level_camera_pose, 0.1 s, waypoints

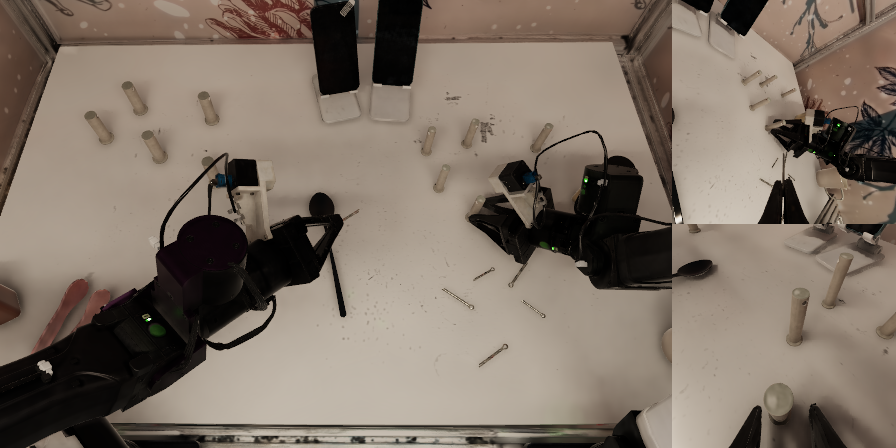R 227 673 353, -67 51 53, 61 -1 79, 34. L -8 515 255, 70 30 65, 55 -81 -21, 2. Camera 700, -1 90 44, 100 1 0
R557668338433551553561499579034 L498629314570530565555419479002

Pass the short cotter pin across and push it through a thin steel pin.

R557668338433552552562500579035 L498629314570530565555419479000
